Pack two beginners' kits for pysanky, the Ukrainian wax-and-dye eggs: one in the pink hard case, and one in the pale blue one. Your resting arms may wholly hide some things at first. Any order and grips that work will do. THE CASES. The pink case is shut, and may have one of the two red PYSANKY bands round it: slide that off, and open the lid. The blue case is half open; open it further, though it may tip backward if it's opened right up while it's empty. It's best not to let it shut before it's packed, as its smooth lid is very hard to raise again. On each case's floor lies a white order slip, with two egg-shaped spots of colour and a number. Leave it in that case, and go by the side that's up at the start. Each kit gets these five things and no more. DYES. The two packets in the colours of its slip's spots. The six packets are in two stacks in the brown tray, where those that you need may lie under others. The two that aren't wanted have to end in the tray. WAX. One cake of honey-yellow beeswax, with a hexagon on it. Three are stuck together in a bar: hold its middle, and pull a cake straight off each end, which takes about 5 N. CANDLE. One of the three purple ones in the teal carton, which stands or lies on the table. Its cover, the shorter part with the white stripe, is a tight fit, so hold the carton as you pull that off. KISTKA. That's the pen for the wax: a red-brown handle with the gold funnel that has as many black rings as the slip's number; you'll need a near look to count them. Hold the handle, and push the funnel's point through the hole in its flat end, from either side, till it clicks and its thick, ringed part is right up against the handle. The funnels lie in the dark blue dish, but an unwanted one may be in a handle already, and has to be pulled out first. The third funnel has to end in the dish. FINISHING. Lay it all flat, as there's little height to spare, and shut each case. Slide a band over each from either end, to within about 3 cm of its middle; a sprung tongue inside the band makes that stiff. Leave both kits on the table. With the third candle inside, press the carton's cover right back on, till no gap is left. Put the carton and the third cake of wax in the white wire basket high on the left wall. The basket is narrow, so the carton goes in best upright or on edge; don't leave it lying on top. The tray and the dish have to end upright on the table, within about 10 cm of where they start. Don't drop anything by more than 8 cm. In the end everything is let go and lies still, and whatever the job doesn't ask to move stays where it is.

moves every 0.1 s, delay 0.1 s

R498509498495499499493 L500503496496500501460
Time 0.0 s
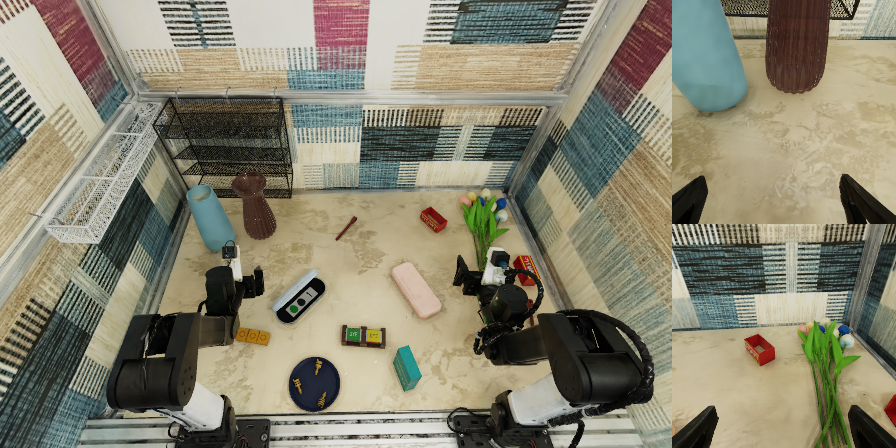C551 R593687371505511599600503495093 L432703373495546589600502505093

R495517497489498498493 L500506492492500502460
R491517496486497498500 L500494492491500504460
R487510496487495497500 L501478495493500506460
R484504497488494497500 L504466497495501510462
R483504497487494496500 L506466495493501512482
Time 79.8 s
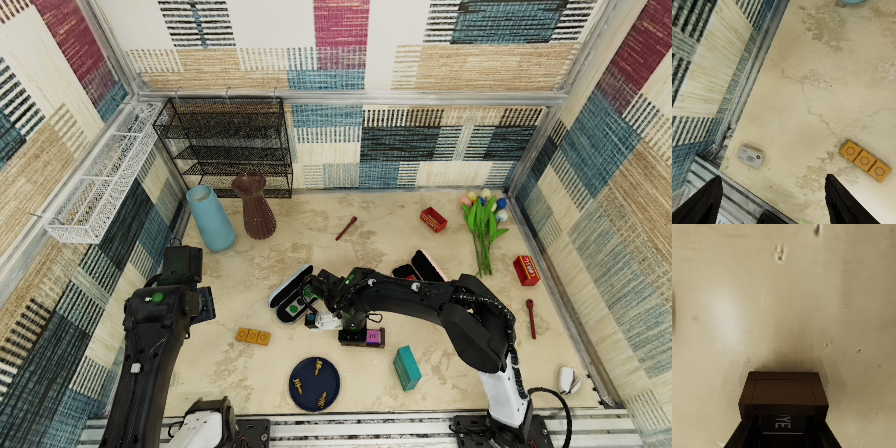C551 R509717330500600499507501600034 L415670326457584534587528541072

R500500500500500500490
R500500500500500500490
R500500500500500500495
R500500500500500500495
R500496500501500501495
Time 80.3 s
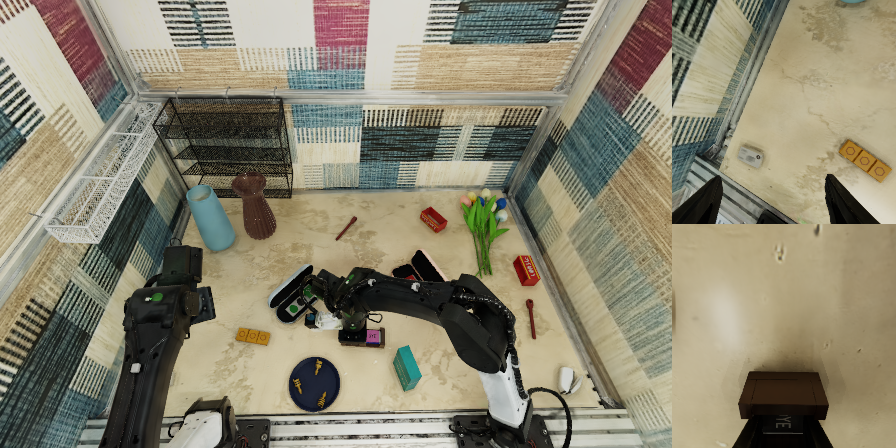C551 R509717330500600499507501600029 L415670326457584534587528541072

R500493500502500502505
R500487500502500503500
R500481500503500504500
R499474501504502506500
R499468501506503508500
R492464504507508511500
R485464507507512513500
R473474513506518513500
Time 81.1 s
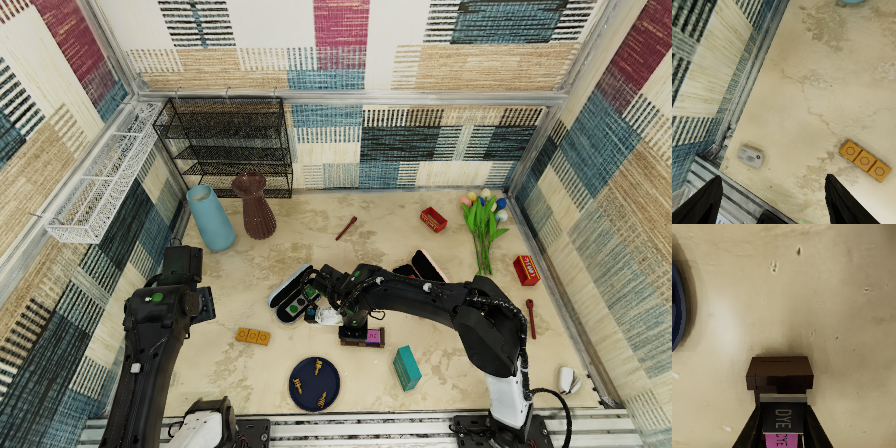C551 R508711331495600503510498599029 L415670326457584534587528541072

R462481518505522513500
R465485515505517512500
R463495514504518510500
R464501513502520509500
R468500512502517508500
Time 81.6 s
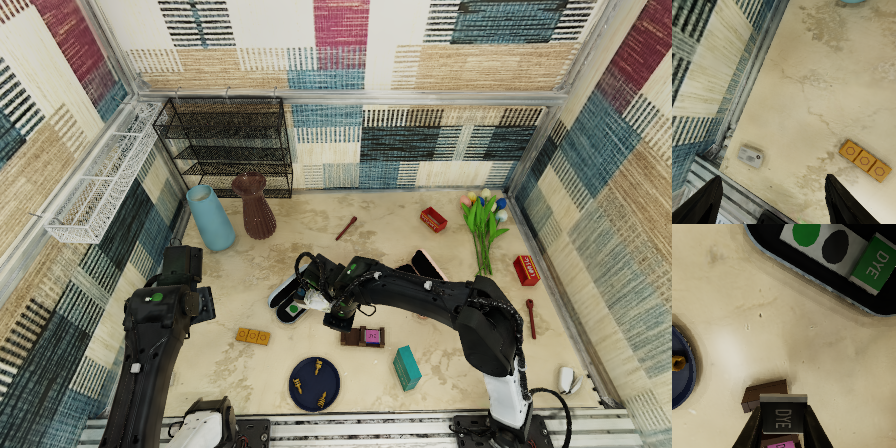C551 R498705337485598510530495595029 L415670326457584534587528541072

R465498515504519509500
R462496517504521510500
R467495515504517508500
R465496515504517509500
R464496516504519509500
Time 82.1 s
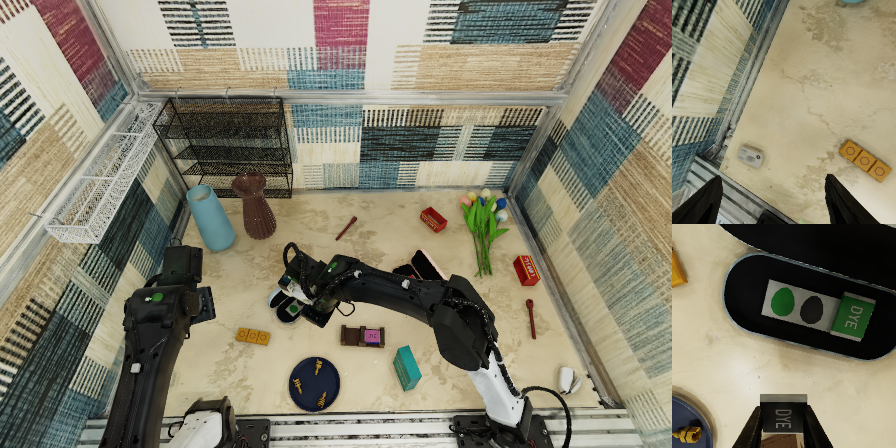C551 R486706342479597514549498587029 L415670326457584534587528541072

R470496514505515508500
R468498514505514508500
R470499513505513508500
R472498513505511508500
R478504510504508506500
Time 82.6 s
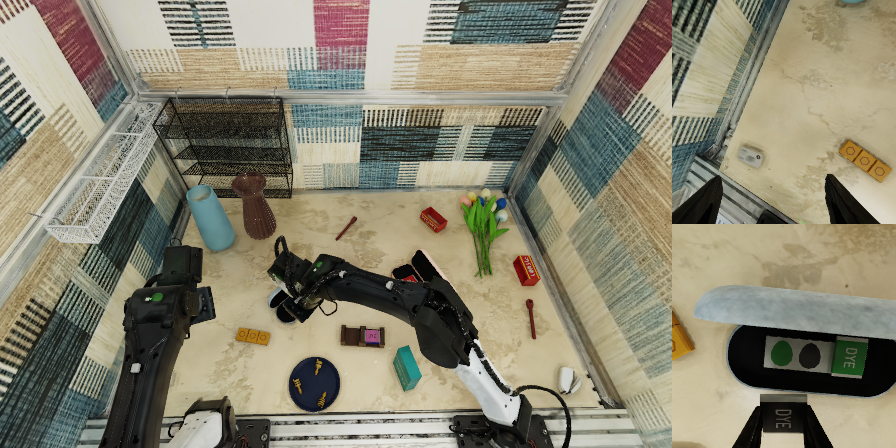C551 R475707347474595520562500579029 L415670326457584534587528541072

R482508509504506505500
R482509510504505505500
R484506508504504504500
R486503507504504504500
R487501507504503504500
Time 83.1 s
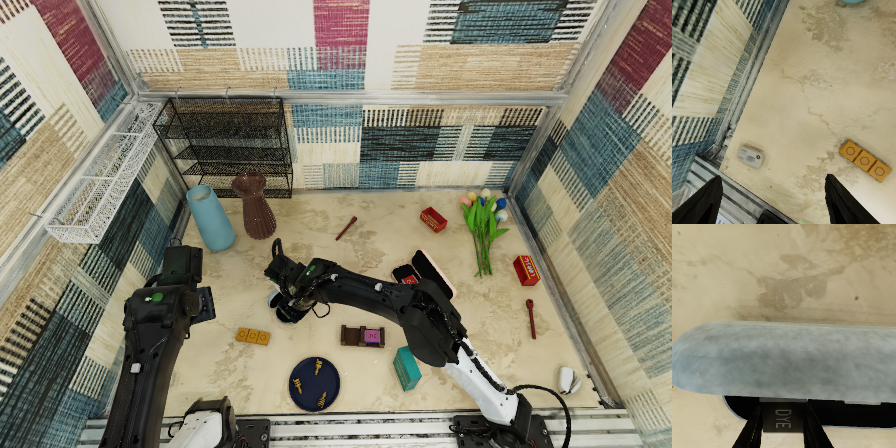C551 R472712348474594521566501576029 L415670326457584534587528541072

R489502506504503504500
R489504506504502503500
R490504506504502503500
R491505506504502503500
R491504506504502503500
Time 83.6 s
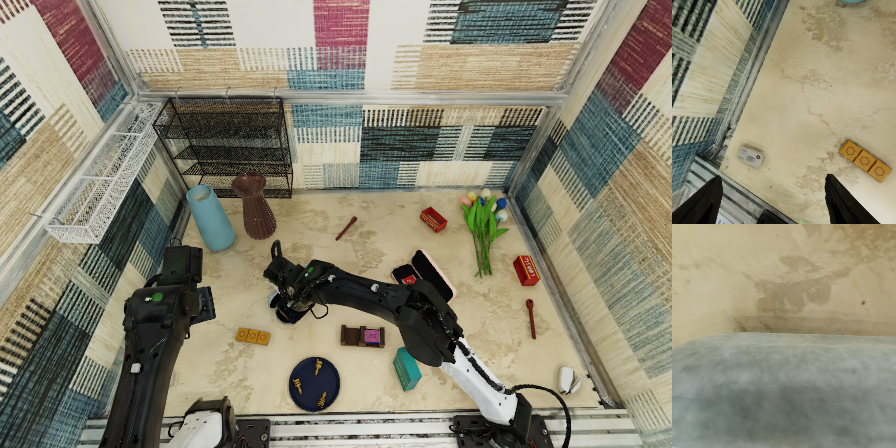C551 R471715349474594521566501575029 L415670326457584534587528541072

R492502505504502503500
R493502504504502502500
R494501504503502502500
R494501504503502502500
R494501504503502502500
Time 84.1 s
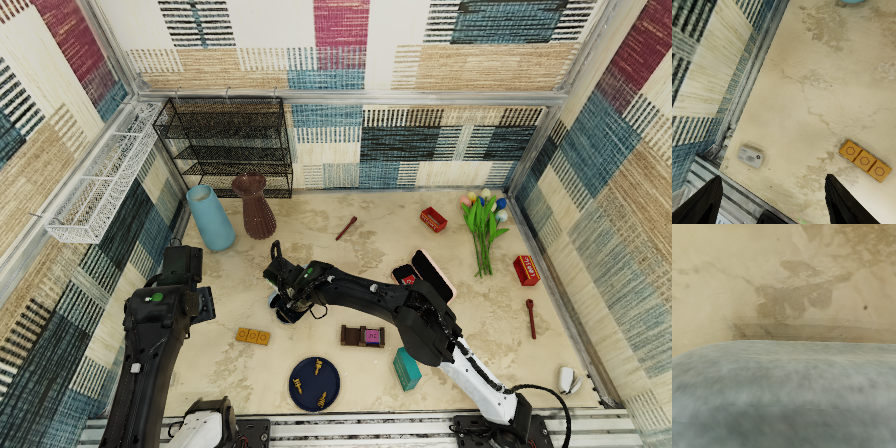C551 R470715349473594522566501575029 L415670326457584534587528541072

R494500504503502502500
R495499503503502502500
R496499502502501501500
R497500500
hold
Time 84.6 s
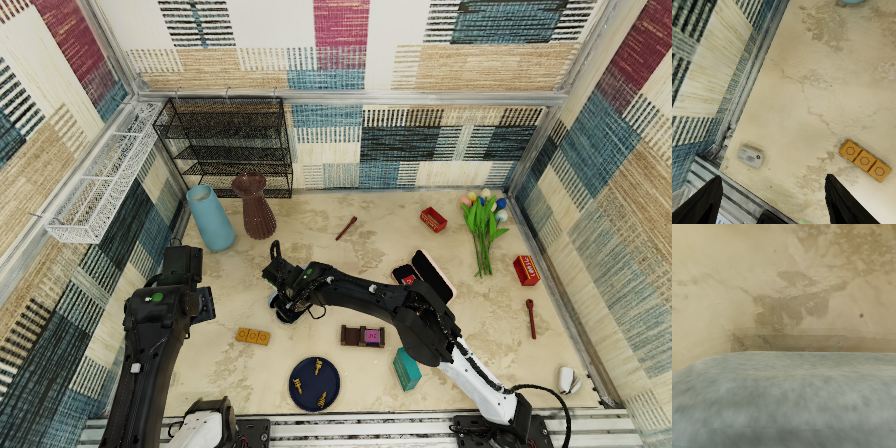C551 R469716350472593524567501574029 L415670326457584534587528541072

hold
hold
hold
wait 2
R500498500500500500514
R500499500500500500509
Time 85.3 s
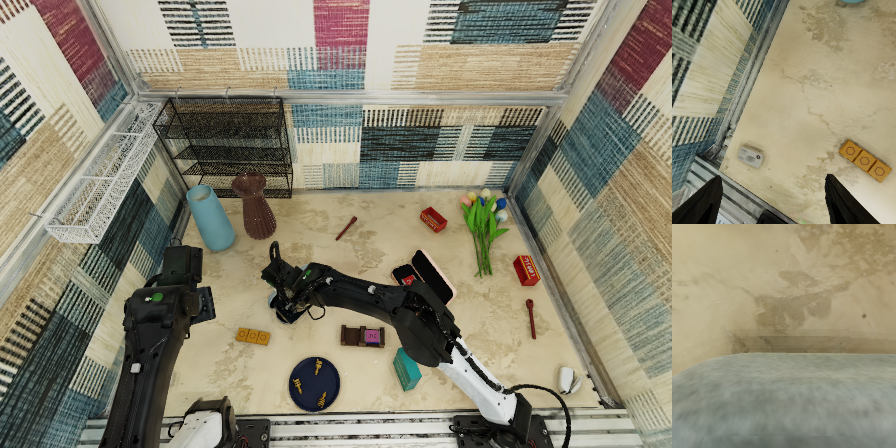C551 R468716350472593525567500574031 L415670326457584534587528541072

R501500499
R502501499
R505498498 L502502500502496498495
R507495496499500498500 L503504501504491496495
R509484494 L509511502506486493490
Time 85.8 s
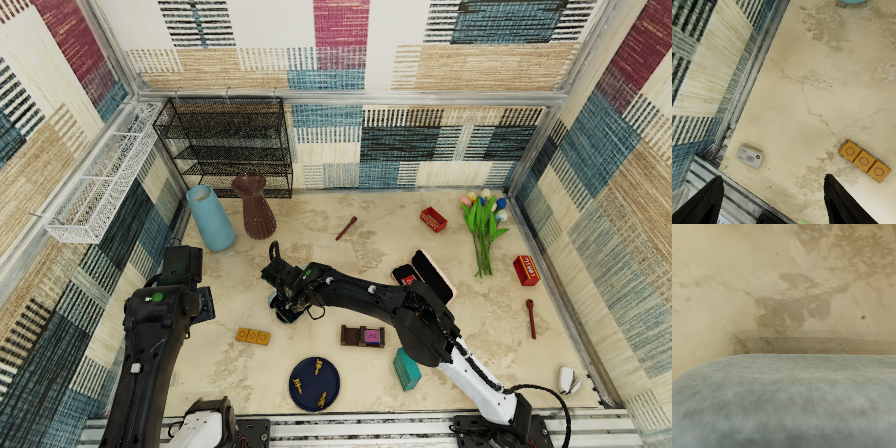C551 R468716350472593525567500574038 L415670326457584534586527543069

R511473492499500499500 L514517502507483490490
R516459496500502502500 L518524503507480488492
R520446502502503505500 L519525504508478487500
R516448504502503505500 L513518504507482491500
R524455512502505505500 L513517504507482491500
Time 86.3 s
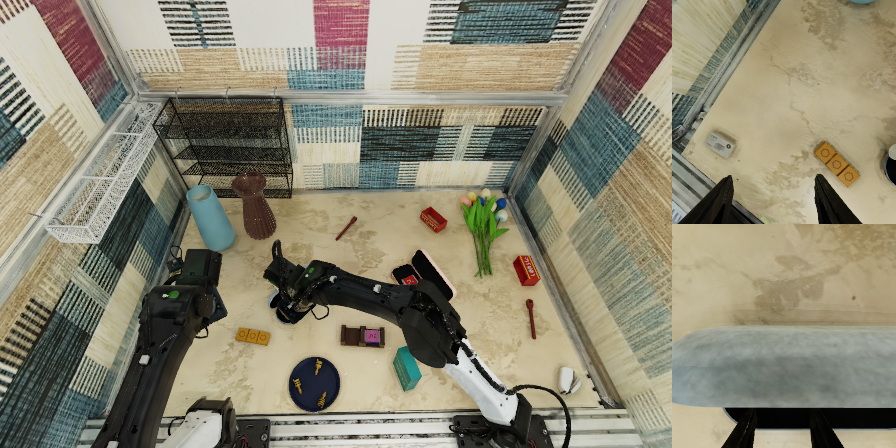C551 R472710348474594524568500574038 L422677326462587532580514559057

R533469519501507503500 L513516504507482491500
R536477519499508502500 L513517503506484491500
R537475522500508503500 L516521503506482490500
R536472522500508504500 L519523504507480488500
R534471519501507505500 L523527504508478486500
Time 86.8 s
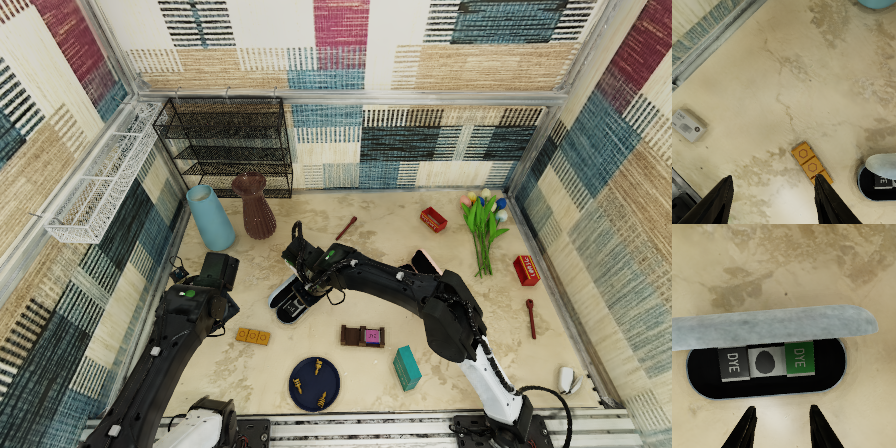C551 R483704356476593527574500567038 L427683327465588531568502573057

R531471518501506505500 L523528504509477485500
R525474513501505505500 L524527504509476485500
R520476511501504505500 L525527505509476485500
R514480505501502504500 L524526505508476485500
R510482503501501504500 L521525503507478486500
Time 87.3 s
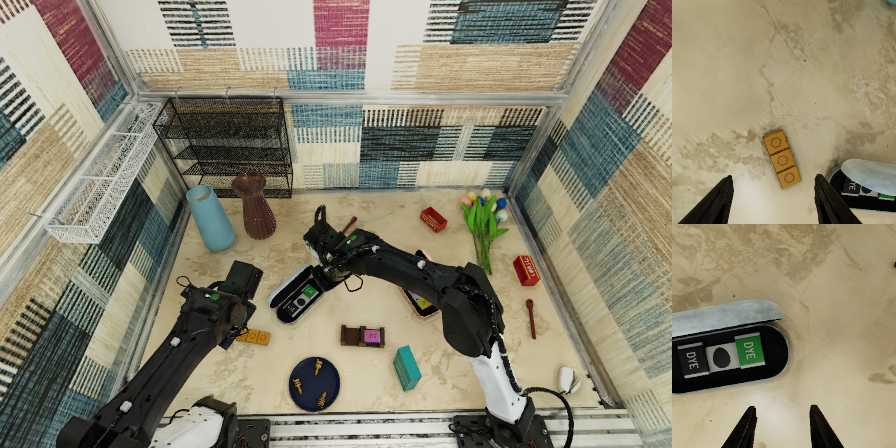C551 R494699363477593529580501560038 L437693328471590531548485587057

R507483500501500504500 L516519502505482489500
R506483499501500504500 L514516501504486491500
R505482499501500504500 L512515500503488493500
R504482500501500504500 L510515498502490494500
R504482500501500504500 L508514497500492495500
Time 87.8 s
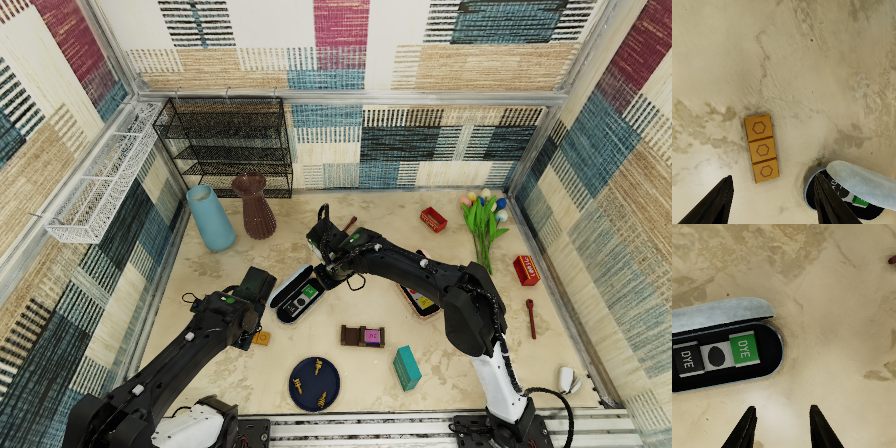C551 R495699364477593529581502559038 L443699330476591533529475592057

R504482500501500504500 L506512497500493496500
R503484499501499503500 L506512496499494496500
R502490500 L506512495499495497500
R501498499 L504511494498496498500
R501504499 L503510494498497498500
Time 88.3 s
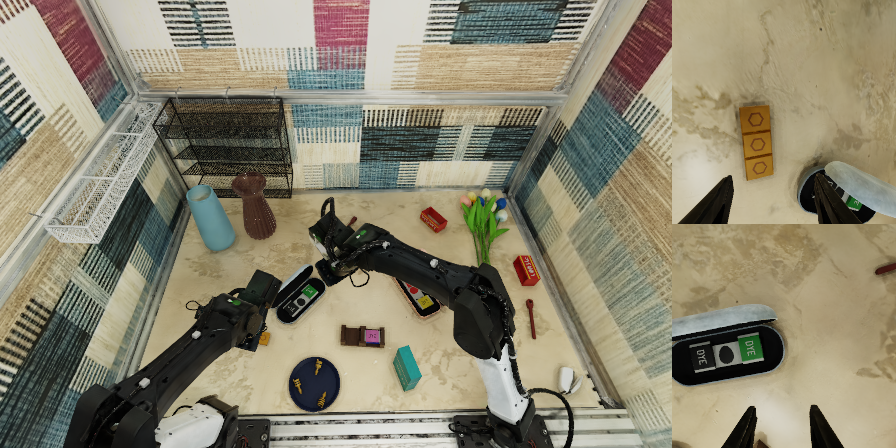C551 R495694364473591530581504559038 L445702330478592533521471593057

R501505499 L502510494498497499500
R501505499 L502509494497498499500
R501505499 L501507494497499500500
R501504499 L500506494497499500500
R501504500 L500505494
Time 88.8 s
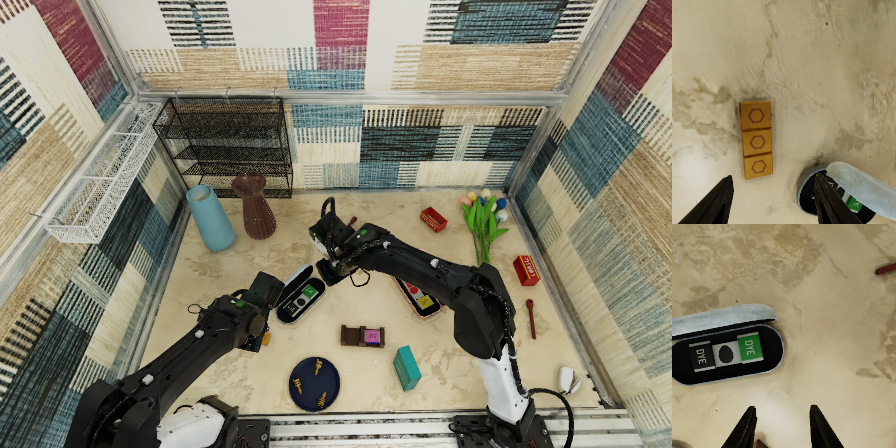C551 R495694364473591530580504559038 L446703330478592533518470594057

R501504500 L500505494
R501504500 L500505494
R500504500 L499505494
R500503500 L499504495
R500503500 L499503496
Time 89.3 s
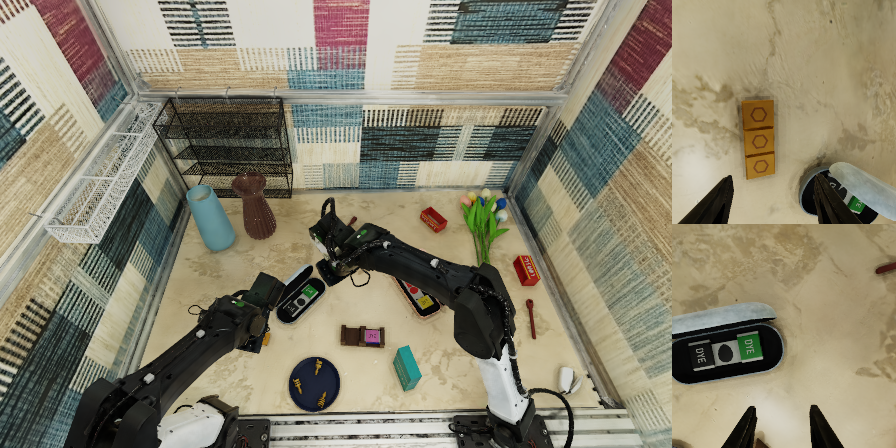C551 R496694364473592530580504560038 L446704330478592532518471594057

R500503500 L500501498
R500503500
R500503500
R500503500
R500503501
R500503500
R500502500
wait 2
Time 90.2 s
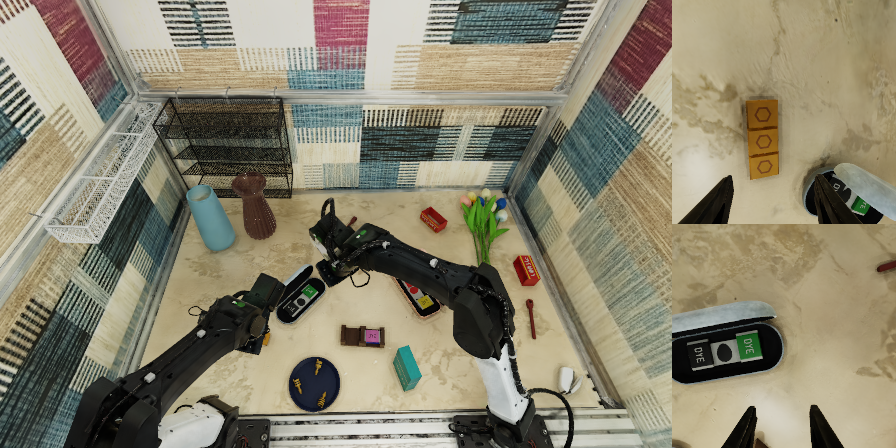C551 R496694364474592530580504560038 L446705329478592531518472594057

hold
L499503501498500501500
L498505501496500502500
L496513502492500504500
L495517504489499505500
L497511506492499503500
L497509507494499503500
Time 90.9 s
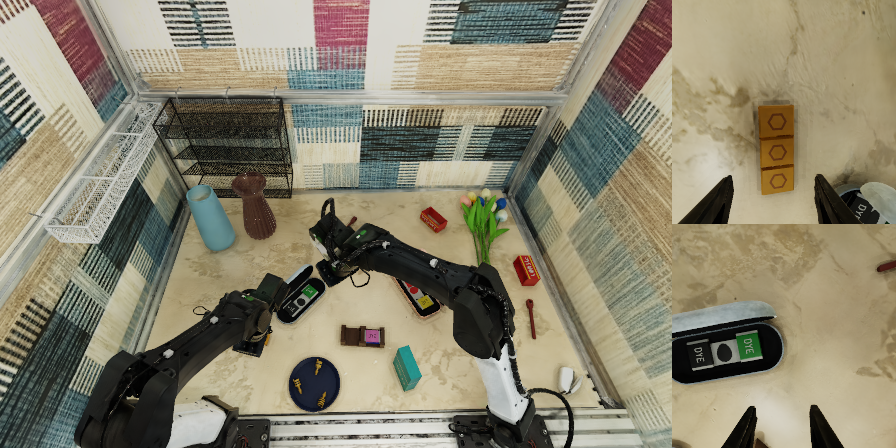C551 R496694364474592530580504560038 L445711327473594520518484597057

L497507507495500502500
L497509507494500503500
L497507507495500502500
L498504508497500501500
L498503507497500501500
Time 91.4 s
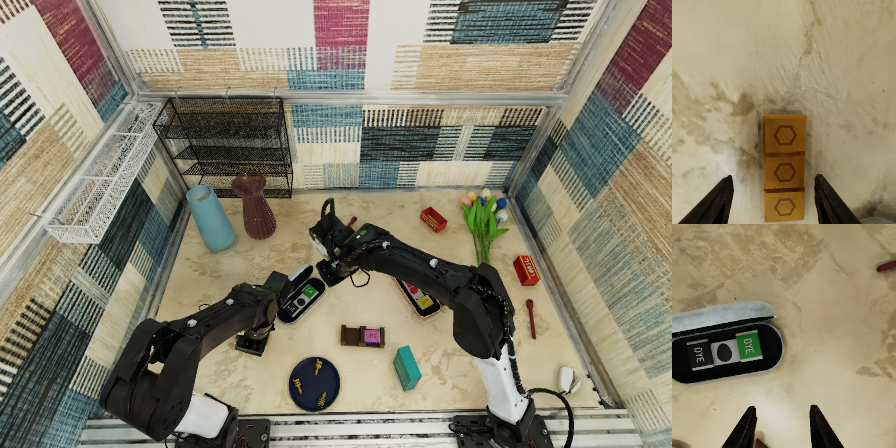C551 R496694364474592530580504560038 L444715328469594510517495598057

L498505507497500501500
L498505506497500501500
L498504506497500501500
L499503507
L499500507
